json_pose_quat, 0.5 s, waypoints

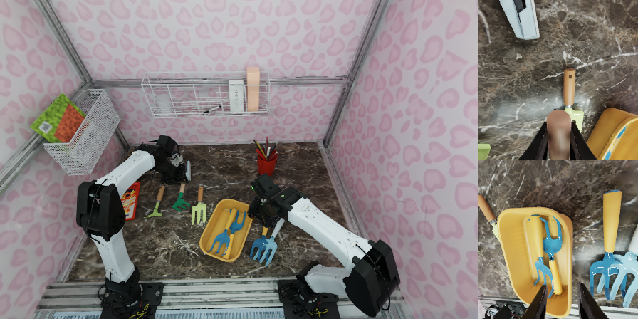R 212 -133 143, 26 31 -91, -38 -84 -39, 33. L 393 167 121, 16 -30 -94, 4 -95 31, 18. Camera -152 -79 873, 66 0 -75, -2 -100 -2
{"right": {"position": [0.212, -0.133, 0.143], "rotation": [0.185, -0.953, 0.220, -0.093], "gripper": 0.033}, "left": {"position": [0.393, 0.167, 0.121], "rotation": [0.155, 0.984, 0.034, 0.075], "gripper": 0.018}}

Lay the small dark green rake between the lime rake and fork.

{"right": {"position": [0.182, -0.202, 0.109], "rotation": [-0.030, -0.954, 0.281, -0.101], "gripper": 0.028}, "left": {"position": [0.391, 0.201, 0.089], "rotation": [-0.073, 0.997, 0.010, 0.029], "gripper": 0.000}}
